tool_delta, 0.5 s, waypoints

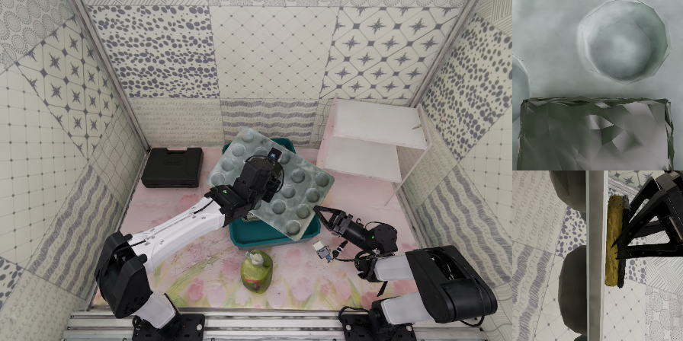R 191 671 399, -82 -15 55, -11 -90 -41, 5. L 36 616 488, 32 50 80, 86 21 -47, 51. Camera 884, 0 77 64, 100 0 0

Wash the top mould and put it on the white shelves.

R499502500500501499495 L496509522492503497496
